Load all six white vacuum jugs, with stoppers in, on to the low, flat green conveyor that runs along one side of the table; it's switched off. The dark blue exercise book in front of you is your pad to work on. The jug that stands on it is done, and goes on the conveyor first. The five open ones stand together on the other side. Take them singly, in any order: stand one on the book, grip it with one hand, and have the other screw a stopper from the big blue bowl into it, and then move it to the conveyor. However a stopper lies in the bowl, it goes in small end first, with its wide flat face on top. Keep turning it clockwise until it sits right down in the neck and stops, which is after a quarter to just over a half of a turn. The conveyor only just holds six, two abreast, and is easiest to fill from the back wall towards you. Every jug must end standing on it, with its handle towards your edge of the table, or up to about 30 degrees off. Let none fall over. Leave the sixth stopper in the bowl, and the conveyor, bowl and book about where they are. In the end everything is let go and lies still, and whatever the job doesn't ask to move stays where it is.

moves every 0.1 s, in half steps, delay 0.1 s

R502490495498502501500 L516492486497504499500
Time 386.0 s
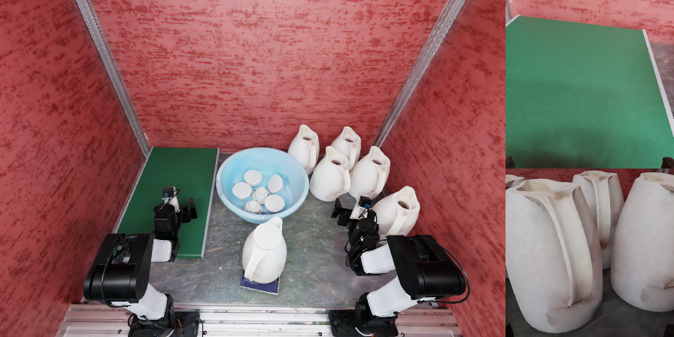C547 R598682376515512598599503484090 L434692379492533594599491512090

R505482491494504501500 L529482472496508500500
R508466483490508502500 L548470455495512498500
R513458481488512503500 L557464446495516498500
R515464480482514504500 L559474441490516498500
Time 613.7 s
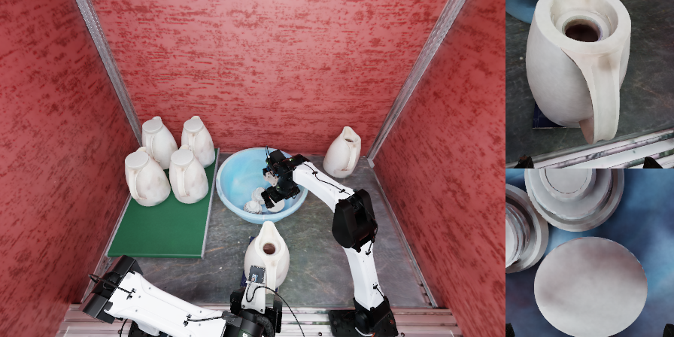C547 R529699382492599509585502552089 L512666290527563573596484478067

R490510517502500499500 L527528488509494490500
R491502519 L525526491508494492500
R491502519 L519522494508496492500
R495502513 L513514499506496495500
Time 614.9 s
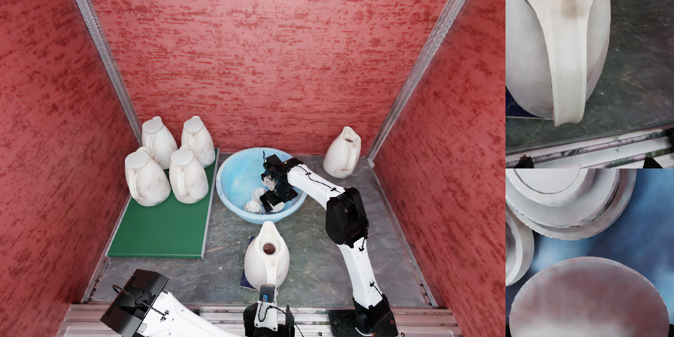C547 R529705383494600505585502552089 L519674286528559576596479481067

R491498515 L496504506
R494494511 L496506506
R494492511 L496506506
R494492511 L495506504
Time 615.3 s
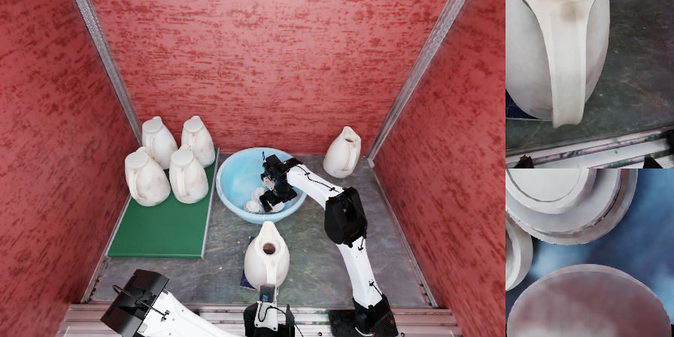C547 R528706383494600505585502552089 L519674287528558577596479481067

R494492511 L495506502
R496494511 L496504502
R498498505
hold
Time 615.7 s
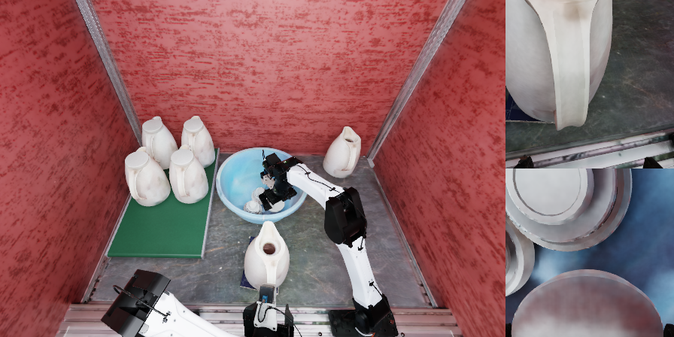C547 R528705385494600507585502552089 L518675287527557577596480481067

hold
hold
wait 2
R497500499500498500460 L499510507502498504500
R497500499500498500460 L499520513501496508500
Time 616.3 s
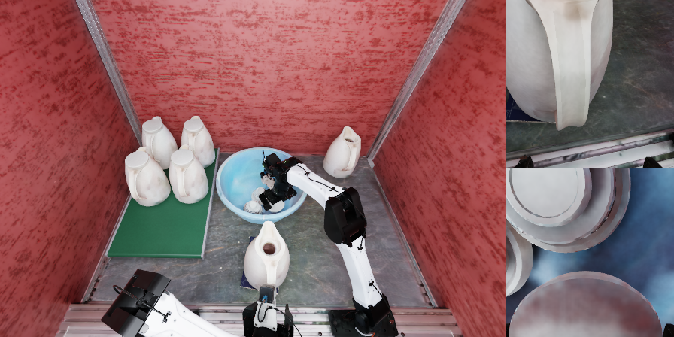C547 R528705385494600507585501552076 L518675287527557577596480481067

R497500499500500500460 L500540529505488515500
R498500501500500500460 L498554540506484519500
R500500500500500500460 L496558550506480519500
L496550550505478515500
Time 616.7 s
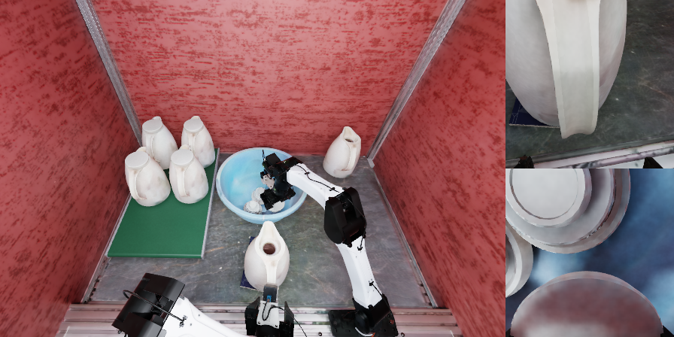C547 R528705385494600507585501552076 L518683292516556581599491487067

L497536543503480512500
L499526538501484508500
R501478497 L503514527502488504500
R501456497500498500490 L504504520500492500500
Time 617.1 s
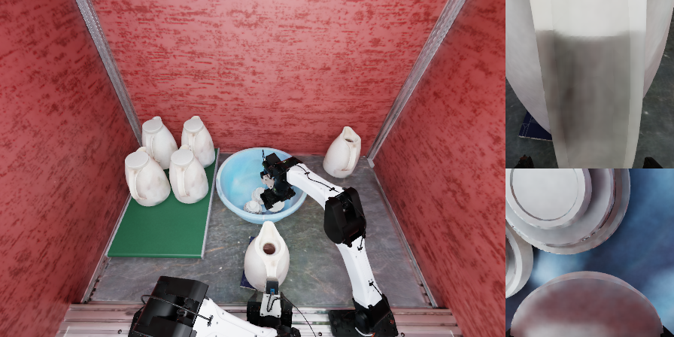C547 R528705385494600507585501552076 L517689298505555583600499495067

R498428490503488501490 L507500510
R496414482504478500490 L507494506
R499416474504474498490 L506494504
R499404468508464499490 L506494504
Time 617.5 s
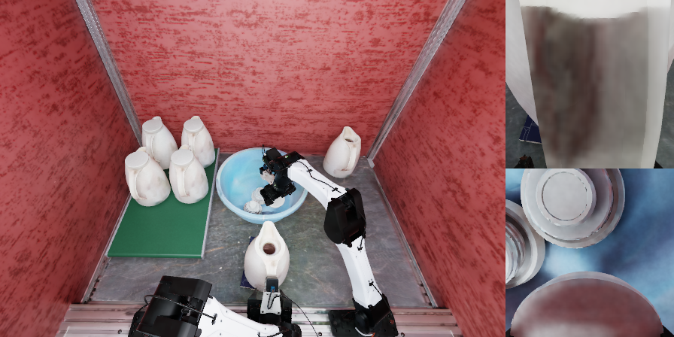C547 R528697385494599508582501557076 L517690299504555583600499496067

R492390462514454498490 L506494504
R491382456519446498490 L506494504499496498460
R491376456522442499490 L505496502499498498460
R493382455522442501490 L501498502500498500460
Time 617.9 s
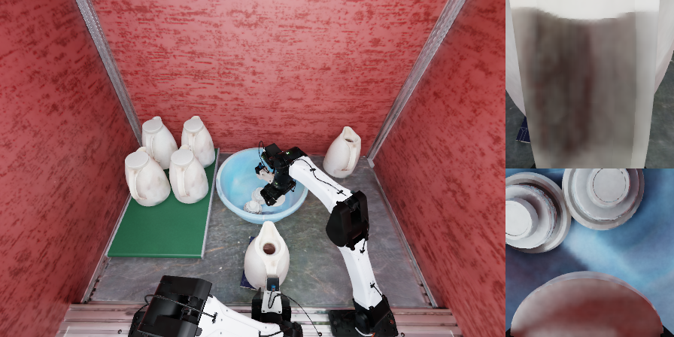C547 R526685380493599511567496574076 L518689299504555583600497498028

R498392455522442499490 L496500502501500502471
R500400452521442497490 L498500501500500500477
R502406446518442496490 L498500501500500500477
R504410441518440496490 L498500501500500500477
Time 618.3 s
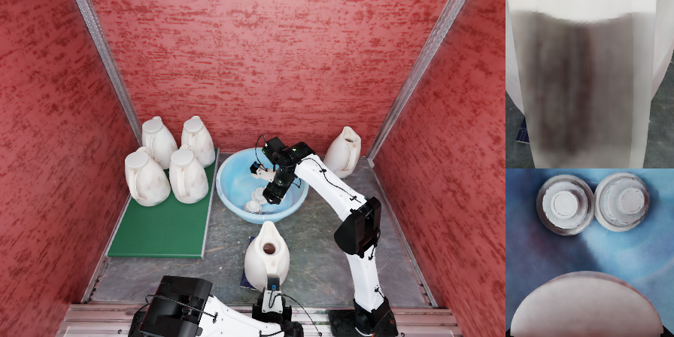C547 R524672374489598518544488589076 L518689299503555583600498498024

R507414438517440495490
R509416432517440495490
R510418430515442495490
R512424424515442495490
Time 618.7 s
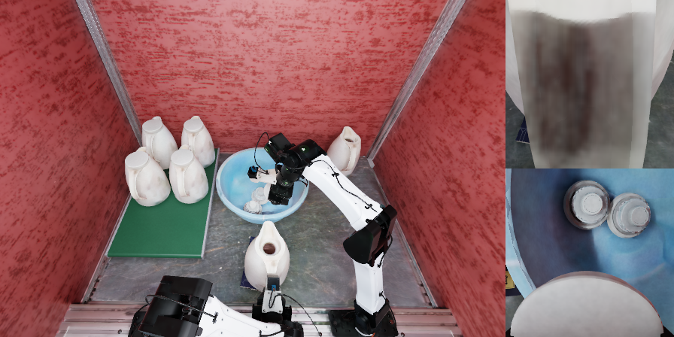C547 R524661366486596522517480597076 L518689299503555583600498498024

R515428421514440496490
R516432418514440496490
R515436415512440497490
R509444413510440498490
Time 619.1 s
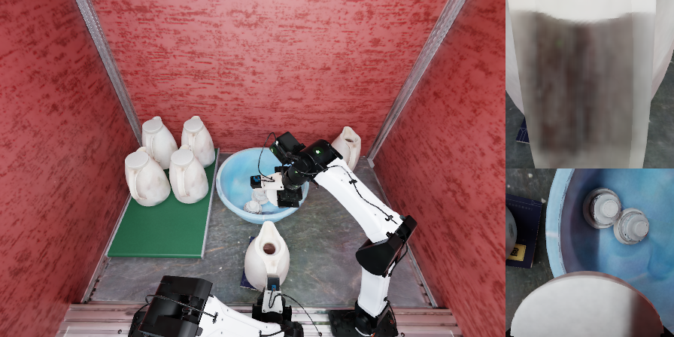C547 R526651357482595525489472595076 L518689299503555583600498498024

R508452409507438497490
R504460411507438497490
R503468413507438497490
R499476415507440497490
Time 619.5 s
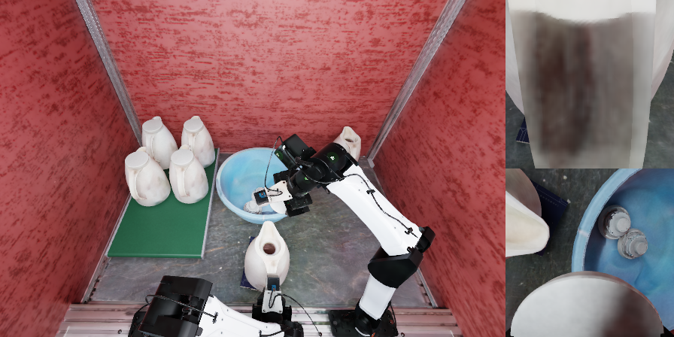C547 R526645345478594524461469587076 L518689299503555583600498498024

R498480418507440497490
R493486420506440495490
R490492423505440496490
R489498426504442494490
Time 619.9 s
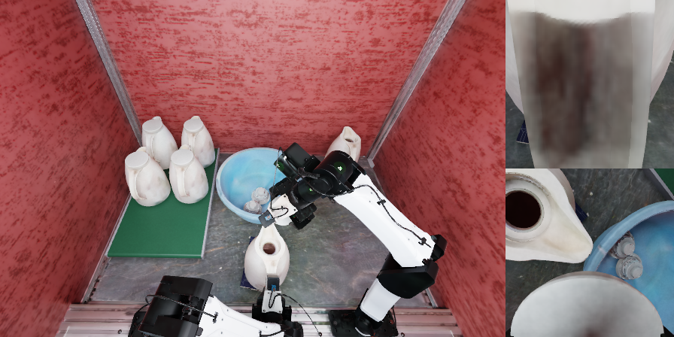C547 R524644335475595521437468570076 L518689299503555583600498498024

R490504432502446495490
R495502445501456497490
R497502453501464497490
R499500459500470500490
